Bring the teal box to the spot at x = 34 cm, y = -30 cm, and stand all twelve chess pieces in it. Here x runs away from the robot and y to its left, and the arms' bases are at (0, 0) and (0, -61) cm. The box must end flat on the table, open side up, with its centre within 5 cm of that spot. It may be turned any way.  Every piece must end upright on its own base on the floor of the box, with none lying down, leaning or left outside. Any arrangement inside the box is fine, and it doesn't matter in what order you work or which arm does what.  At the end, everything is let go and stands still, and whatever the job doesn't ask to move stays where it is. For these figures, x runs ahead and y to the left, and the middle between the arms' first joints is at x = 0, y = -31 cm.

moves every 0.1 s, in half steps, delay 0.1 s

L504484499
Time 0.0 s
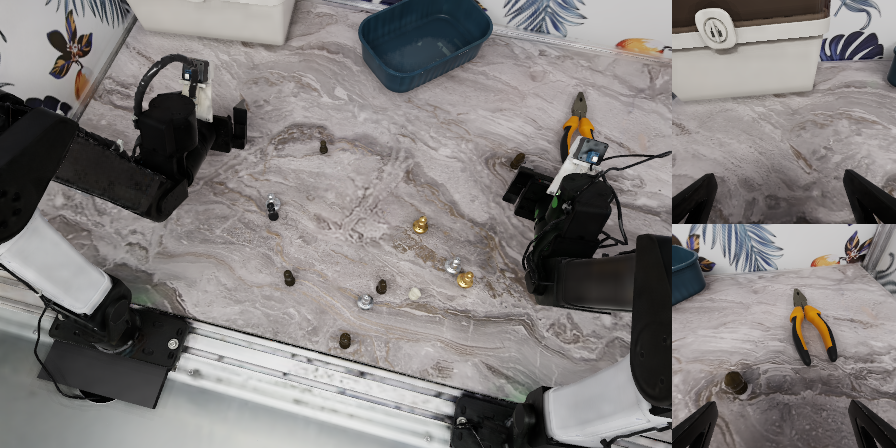C567 R586665343532542585593501464094 L446660378513535593598508483094

L506466499496500501500
L528456489486504503492
L554448484477508506492
L568472476464512511488
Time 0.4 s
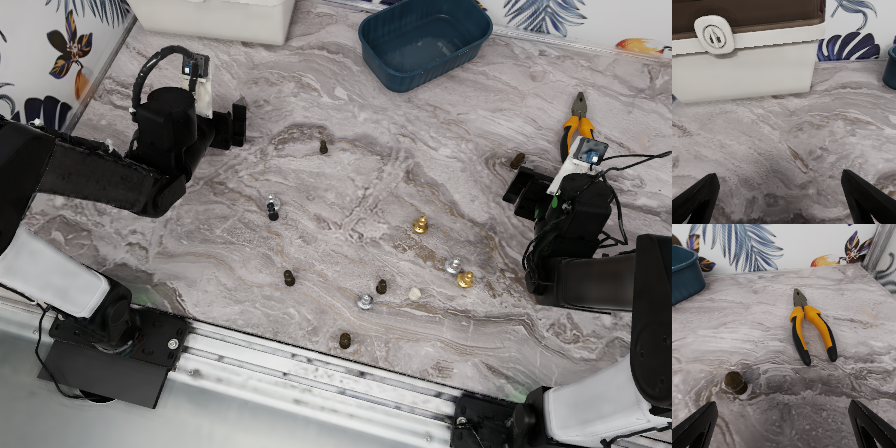C567 R586665343532542585593501464094 L450653378516537591598508480087

L564506467451510517491
L552534460441510521488
L548538455440510524492
L548532455442510523487
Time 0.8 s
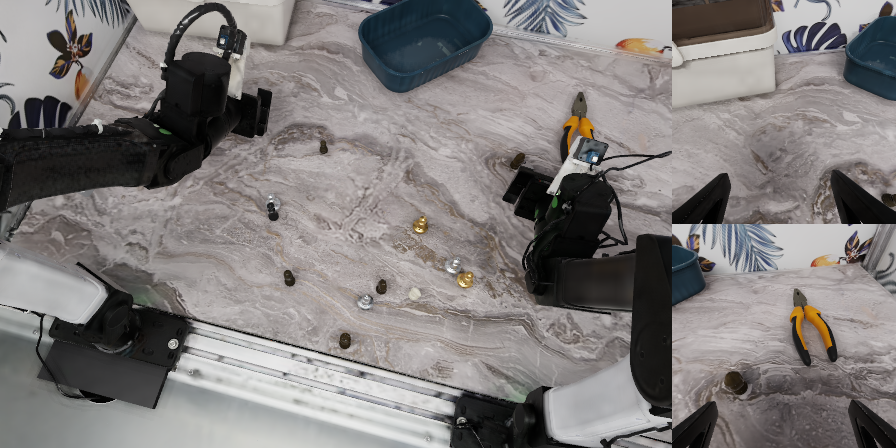C567 R586665343532542585593501464094 L463650375521555581595509470071

L554534451441510521491
L553536447439512522488
L553534447441512521492
L552528445441512521488
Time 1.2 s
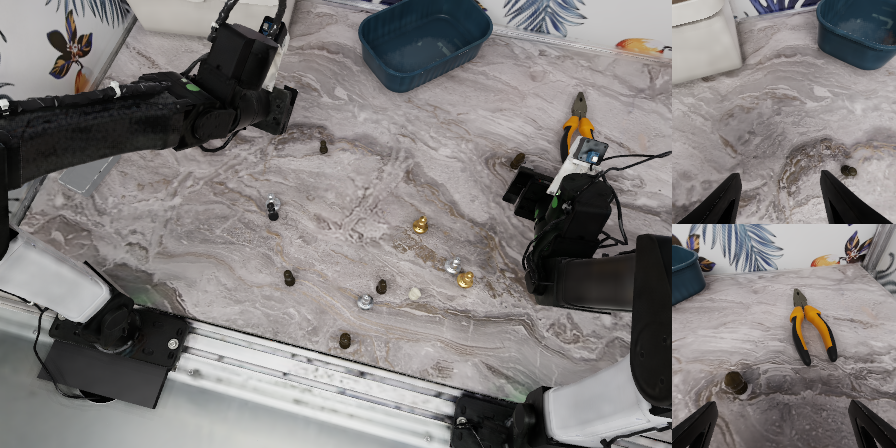C567 R586665343532542585593501464094 L475651371521575563591508460056

L552524445441512521491
L550528446441512521488
L546532445443512521492
L525530450455508518500
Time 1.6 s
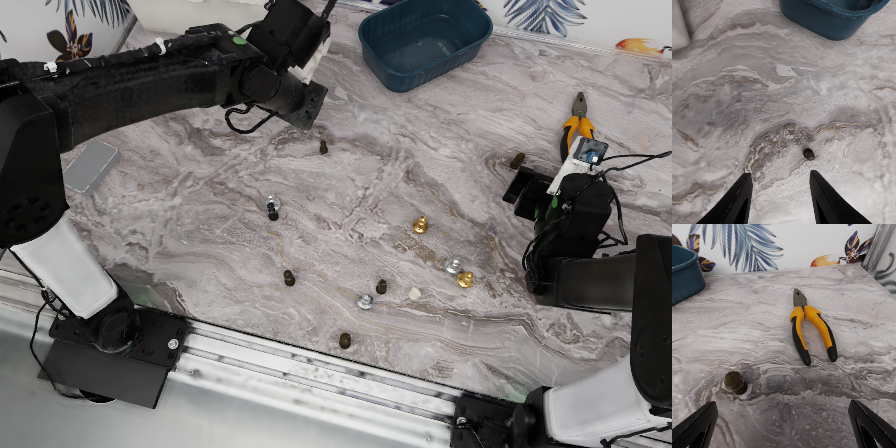C567 R586665343532542585593501464094 L487653368519589542587504451040

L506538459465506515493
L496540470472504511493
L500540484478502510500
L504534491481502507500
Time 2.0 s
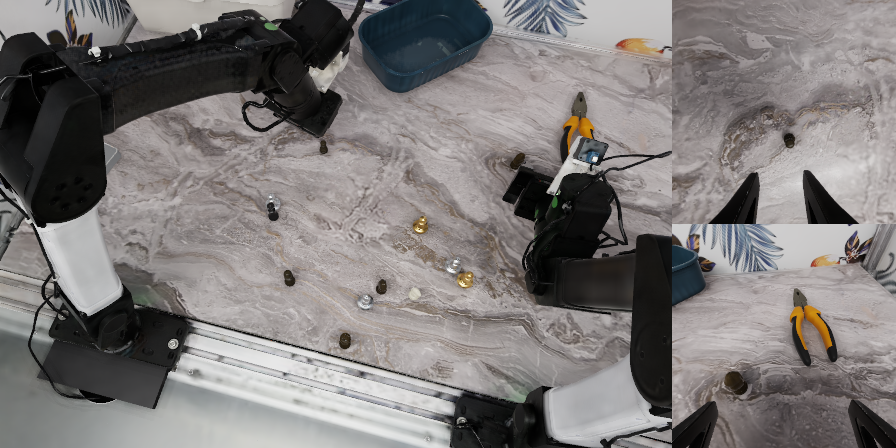C567 R586665343532542585593501464094 L489660364515595528585502448034

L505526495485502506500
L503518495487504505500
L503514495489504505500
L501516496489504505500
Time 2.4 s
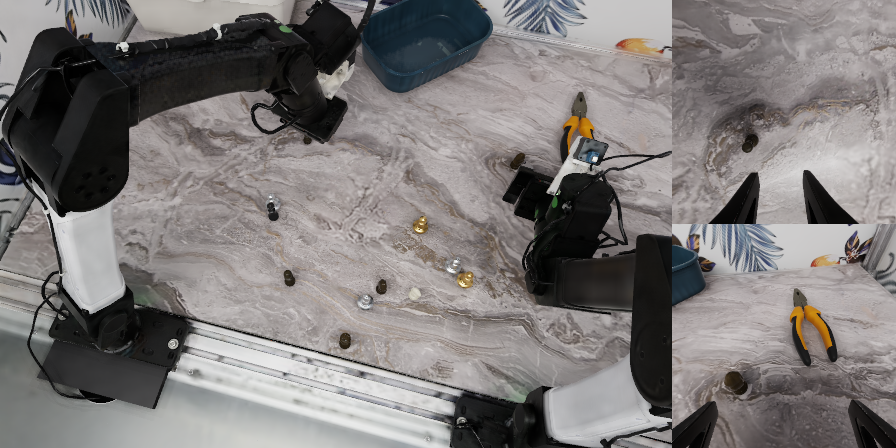C567 R586665343532542585593501464094 L491664364515596523584500447034

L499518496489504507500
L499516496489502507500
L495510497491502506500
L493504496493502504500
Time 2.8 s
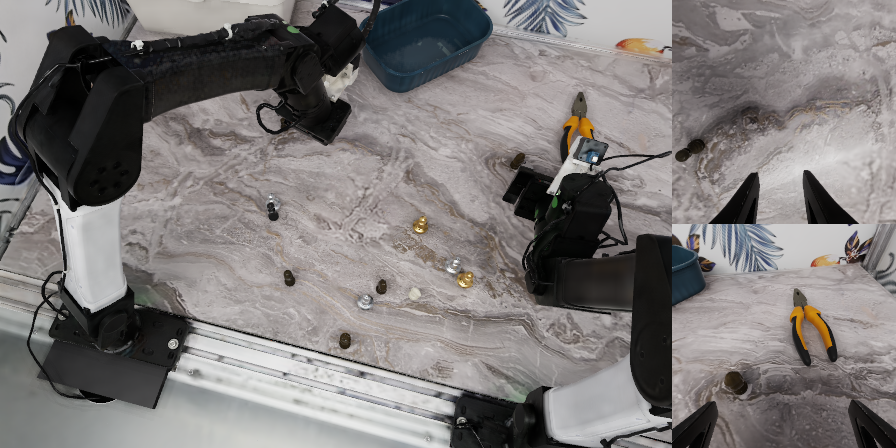C567 R586665343532542585593501464094 L492666364514597521584499446034

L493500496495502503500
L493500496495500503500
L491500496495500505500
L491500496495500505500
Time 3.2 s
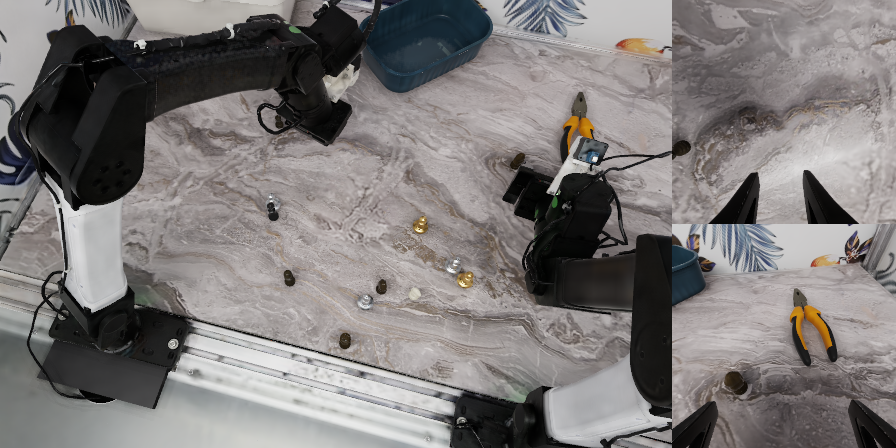C567 R586665343532542585593501464094 L492666363514597520584499445034

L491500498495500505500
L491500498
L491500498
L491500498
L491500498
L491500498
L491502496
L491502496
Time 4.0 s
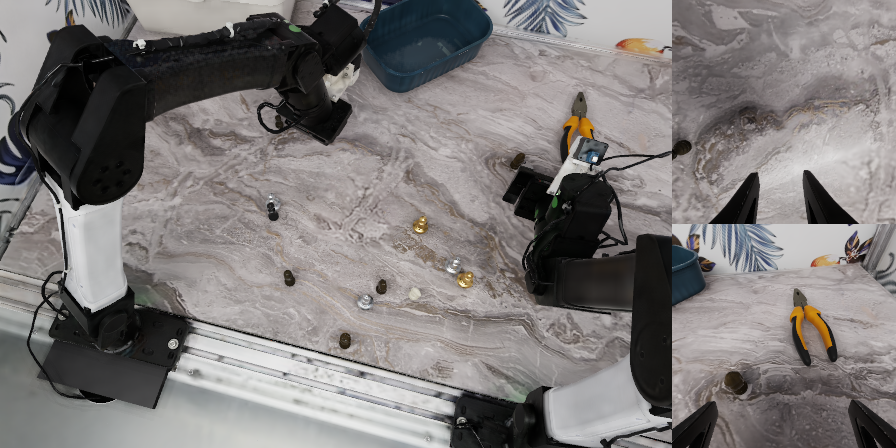C567 R586665343532542585593501464094 L492666363514597520584499445034

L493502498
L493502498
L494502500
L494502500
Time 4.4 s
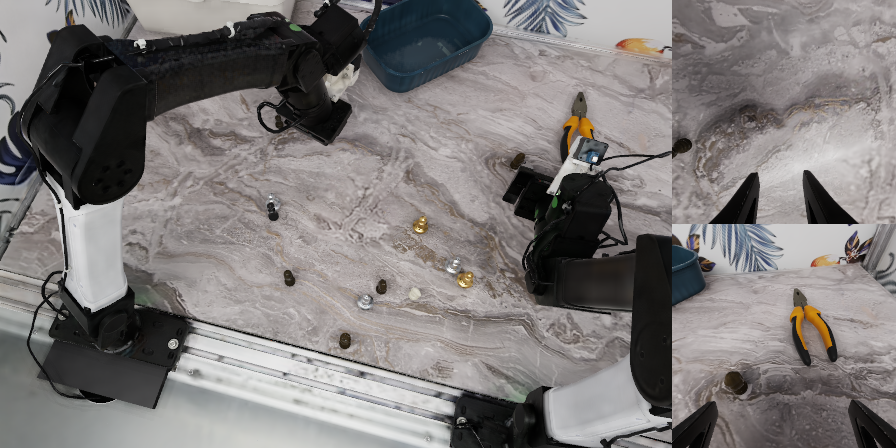C567 R586665343532542585593501464094 L492666363513597519584499445034

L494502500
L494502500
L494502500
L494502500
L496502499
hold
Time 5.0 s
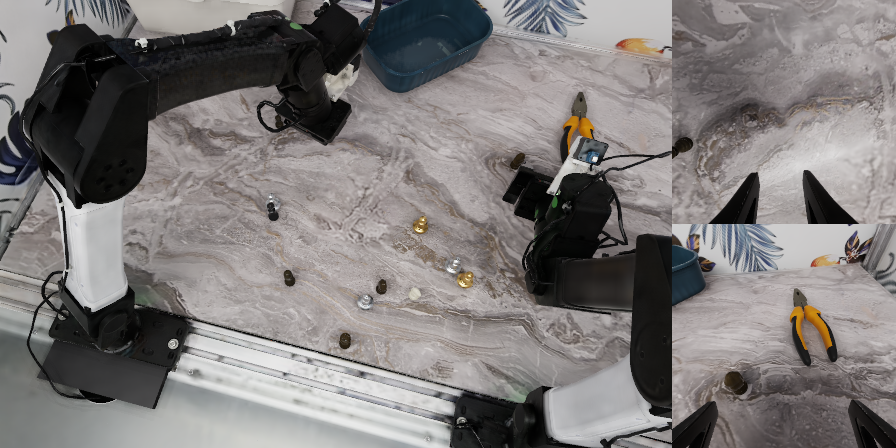C567 R586665343532542585593501464094 L491666363512598518584500445034

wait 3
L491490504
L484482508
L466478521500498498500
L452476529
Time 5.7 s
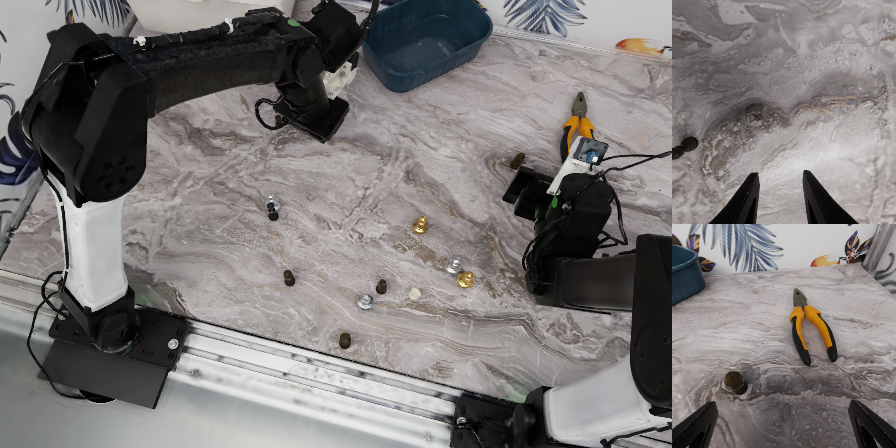C567 R586665343532542585593501464094 L488666366511598518584500446034

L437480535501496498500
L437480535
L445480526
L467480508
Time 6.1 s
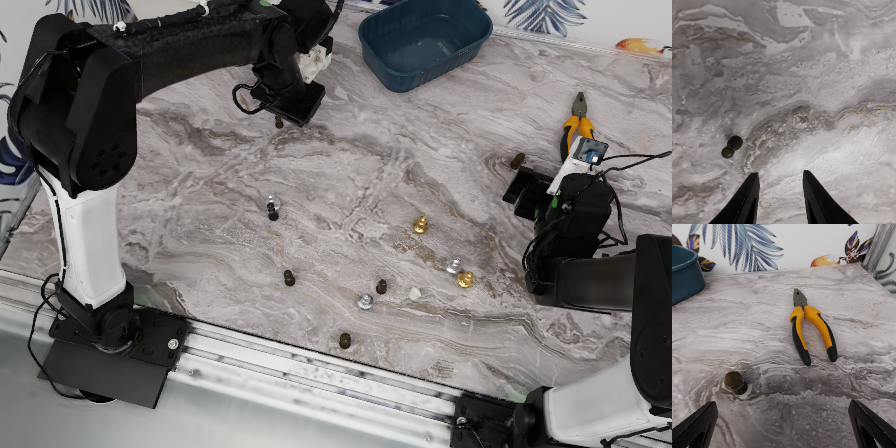C567 R586665343532542585593501464094 L478666373510598518586500450034

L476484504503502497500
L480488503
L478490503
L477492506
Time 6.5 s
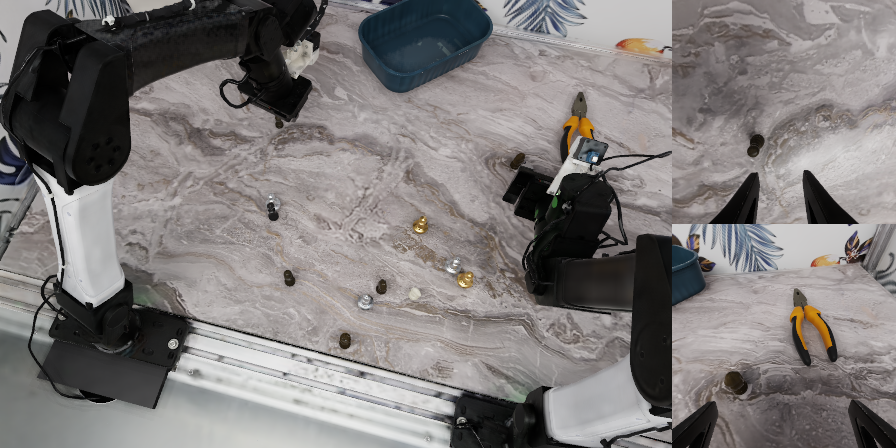C567 R586665343532542585593501464094 L474667375509598517586501449034

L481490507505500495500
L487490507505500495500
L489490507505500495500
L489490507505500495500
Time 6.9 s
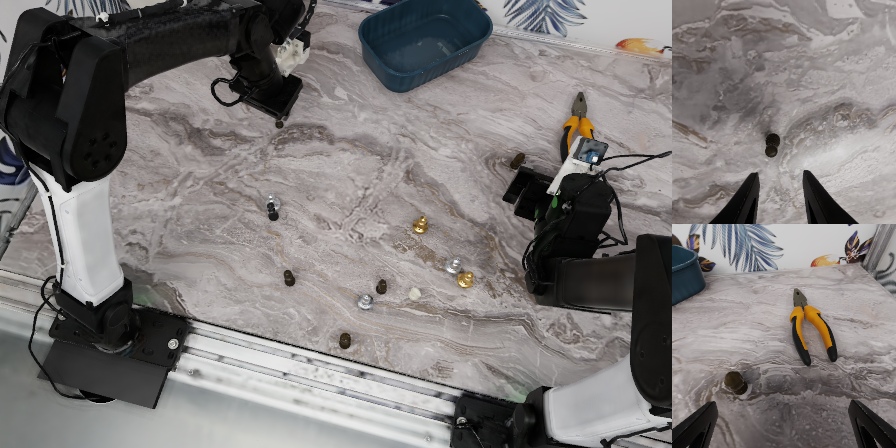C567 R586665343532542585593501464094 L471667376509598517587501450034

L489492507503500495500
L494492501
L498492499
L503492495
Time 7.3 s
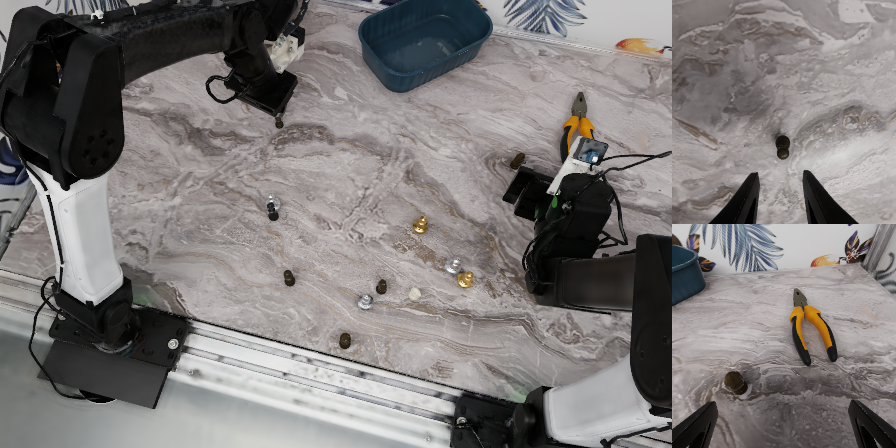C567 R586665343532542585593501464094 L470667377509598517587500450034

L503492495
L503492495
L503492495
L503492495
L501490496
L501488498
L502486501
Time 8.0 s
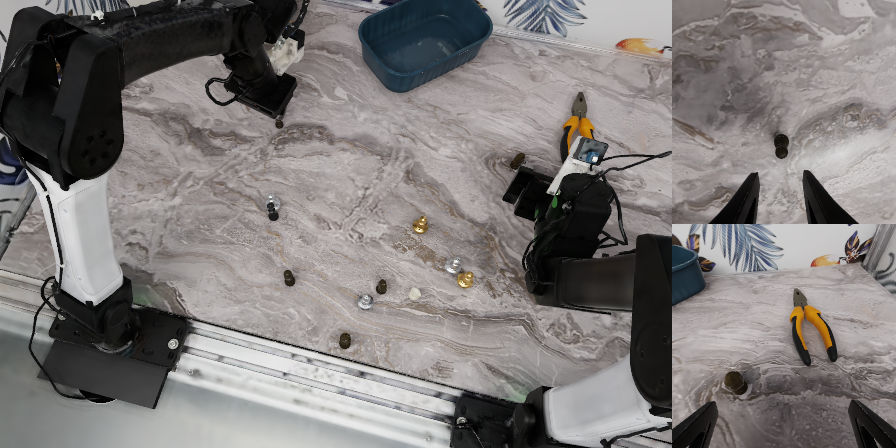C567 R586665343532542585593501464094 L470668377510598517587500450034

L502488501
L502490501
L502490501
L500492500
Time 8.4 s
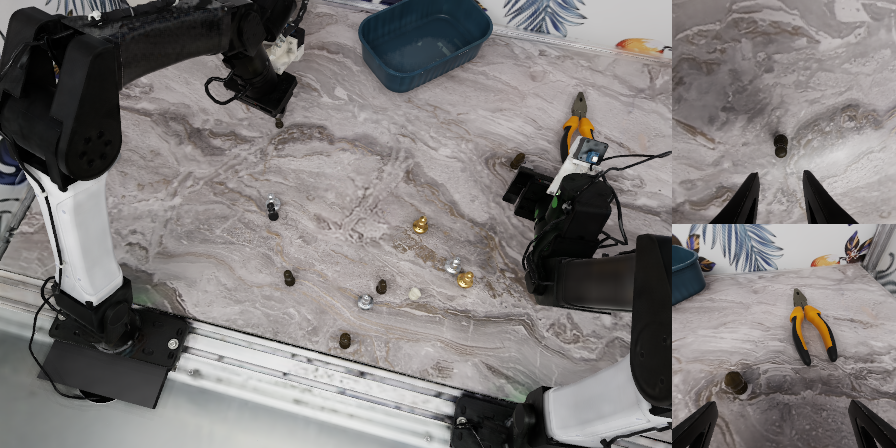C567 R586665343532542585593501464094 L470667377511598518587499450034

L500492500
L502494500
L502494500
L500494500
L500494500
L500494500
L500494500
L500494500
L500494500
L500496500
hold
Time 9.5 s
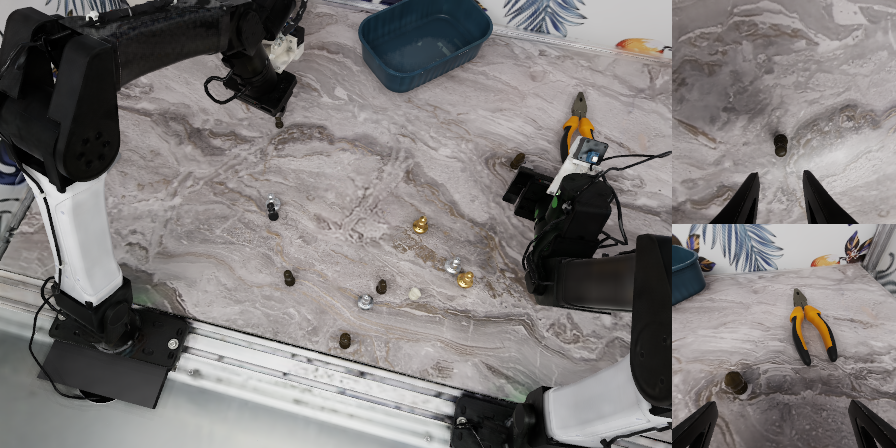C567 R586665343532542585593501464094 L470666377511598518587499450034

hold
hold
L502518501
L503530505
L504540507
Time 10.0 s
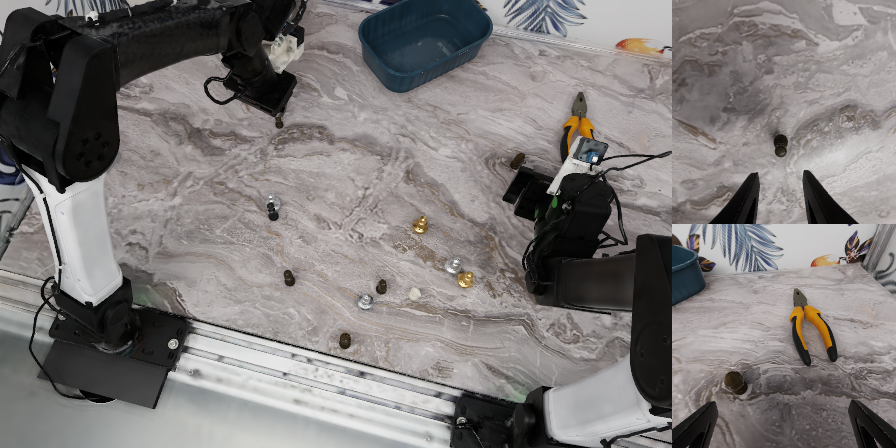C567 R586665343532542585593501464094 L470668377512598519587499450034

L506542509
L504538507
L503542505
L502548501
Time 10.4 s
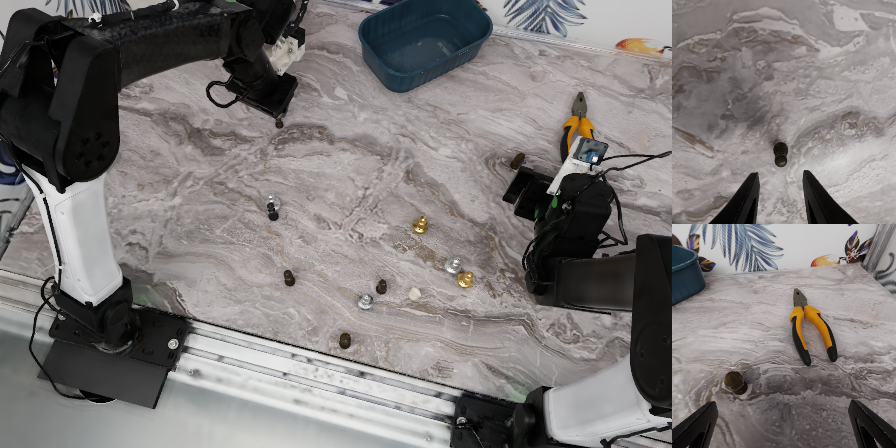C567 R586665343532542585593501464094 L471668378513597521587499450034

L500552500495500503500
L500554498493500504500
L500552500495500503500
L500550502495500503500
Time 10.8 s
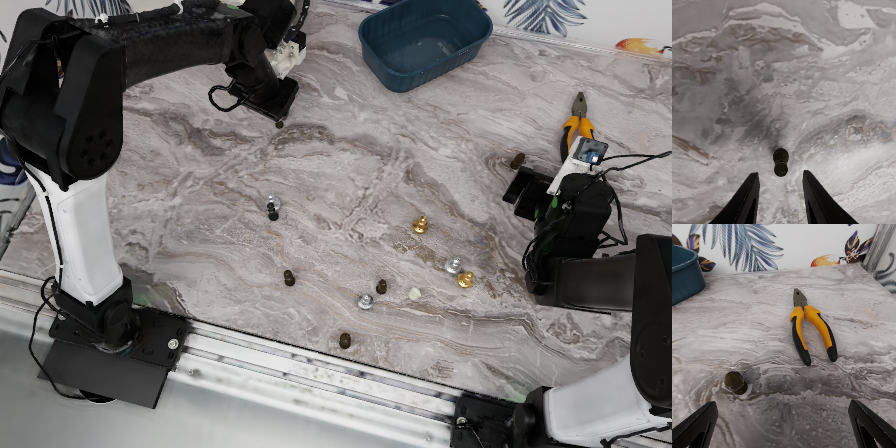C567 R586665343532542585593501464094 L471671379513597521587499450034

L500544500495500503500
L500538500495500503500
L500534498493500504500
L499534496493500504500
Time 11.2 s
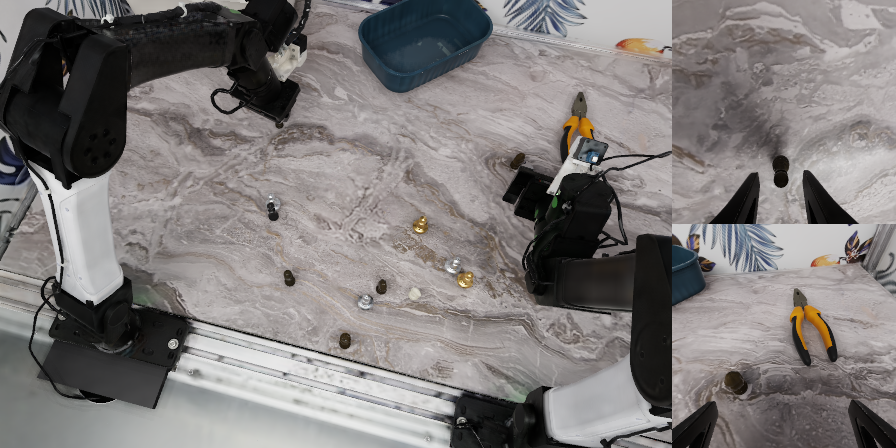C567 R586665343532542585593501464094 L471673379513597522587499450034

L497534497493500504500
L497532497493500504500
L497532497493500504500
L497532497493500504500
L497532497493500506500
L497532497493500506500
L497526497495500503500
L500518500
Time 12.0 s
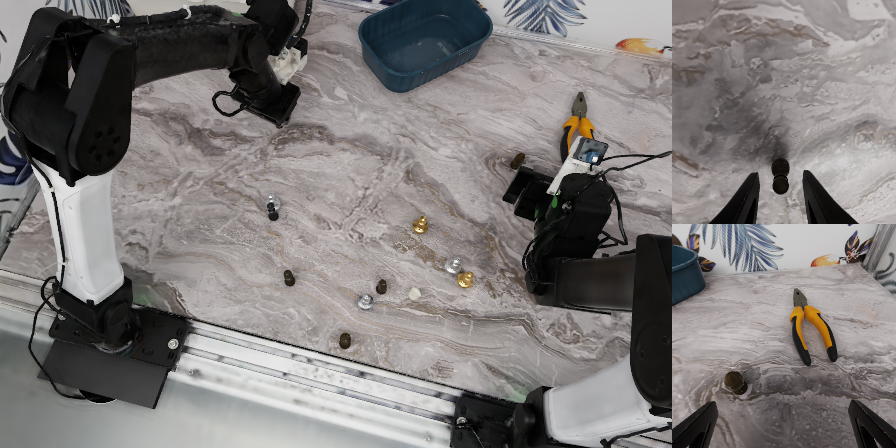C567 R586665343532542585593501464094 L471675379512597520587499450034

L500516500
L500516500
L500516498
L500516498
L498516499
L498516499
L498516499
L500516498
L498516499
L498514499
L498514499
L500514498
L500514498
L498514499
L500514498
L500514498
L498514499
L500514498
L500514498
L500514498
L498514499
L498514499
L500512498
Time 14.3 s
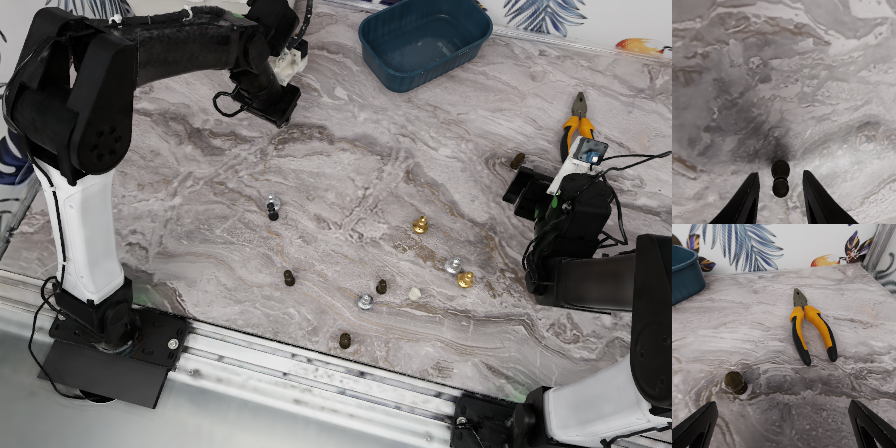C567 R586665343532542585593501464094 L471676379512597520586499450034

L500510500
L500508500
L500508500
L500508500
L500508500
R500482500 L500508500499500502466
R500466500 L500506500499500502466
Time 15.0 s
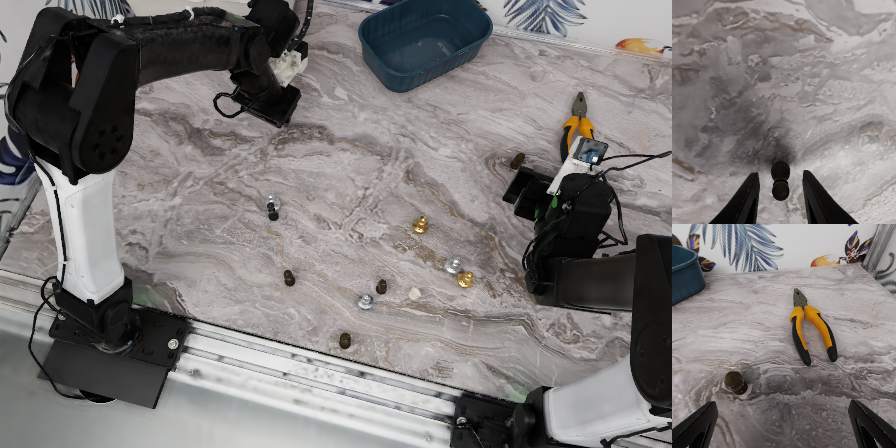C567 R586665343532542585593501464094 L471677379512597519586499450013

R498436500 L500502502500500500488
R498410507 L500502500500500500492
R498424509 L500502502500500500492
R477446524496490499494 L500502500500500500492
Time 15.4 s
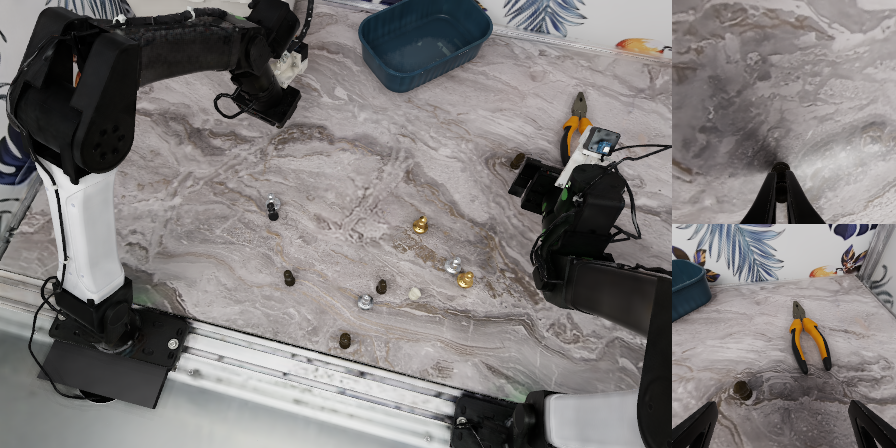C567 R586653344533539586593502464094 L471677379512597519586499450010

R455474534487484497494
R448480538487480497500
R440480548490478494493
R439494553490476494493
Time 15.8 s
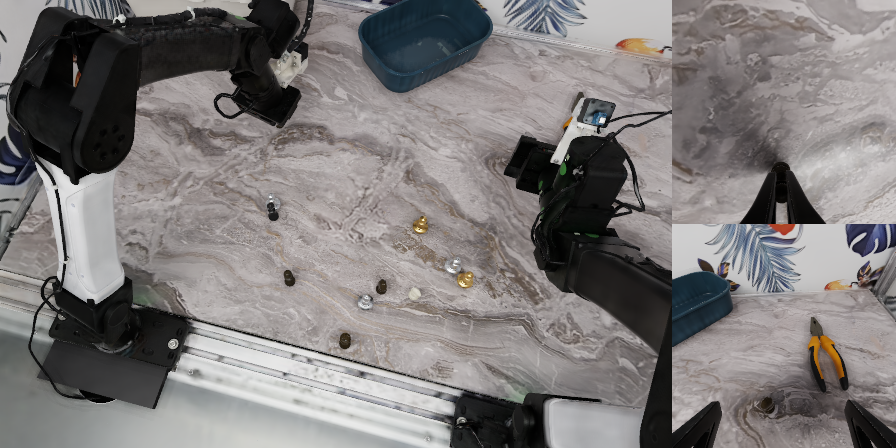C567 R579648350525541588596500472086 L471677379512597519586499450010

R432504557488474495500
R430504559490474494494 L500496500
R429498561492472494494 L500490500
R429494561494472493500 L500486500
